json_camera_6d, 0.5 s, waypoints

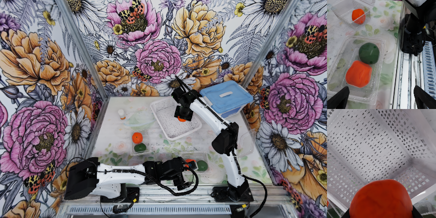R 120 57 881, 0 45 89, 96 25 -13, 56. L 128 330 714, 77 26 58, 21 76 -61, 93. Camera 891, 0 -64 -77
{"right": {"position": [0.120, 0.057, 0.881], "rotation": [0.286, -0.857, 0.429, 0.958, 0.253, -0.132], "gripper": 0.056}, "left": {"position": [0.128, 0.330, 0.714], "rotation": [0.604, -0.592, -0.533, 0.208, 0.763, -0.612], "gripper": 0.093}}

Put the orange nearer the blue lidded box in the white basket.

{"right": {"position": [0.106, 0.093, 0.962], "rotation": [0.277, -0.854, 0.441, 0.961, 0.254, -0.112], "gripper": 0.051}, "left": {"position": [0.128, 0.330, 0.714], "rotation": [0.604, -0.592, -0.533, 0.207, 0.763, -0.613], "gripper": 0.094}}
